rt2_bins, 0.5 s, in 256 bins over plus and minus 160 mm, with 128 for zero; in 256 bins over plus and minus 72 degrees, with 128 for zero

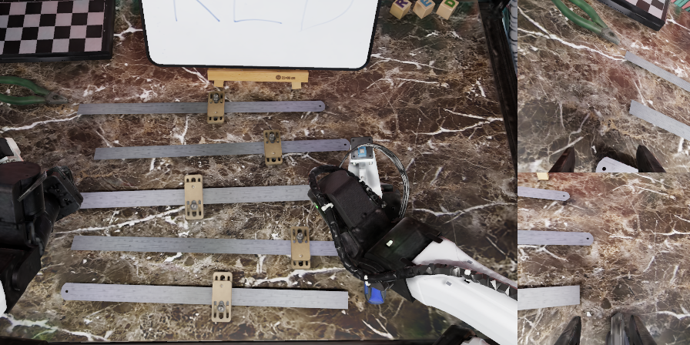R 274 -199 101, 70 -19 -69, -4 -97 23, 37. L 294 306 91, 74 15 -66, 40 -88 24, 49. Camera 3 -14 839, 38 -2 -93, -1 -100 2

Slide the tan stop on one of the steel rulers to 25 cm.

0 98 170 129 130 140 134 158 103 120 128 110 138 141 123
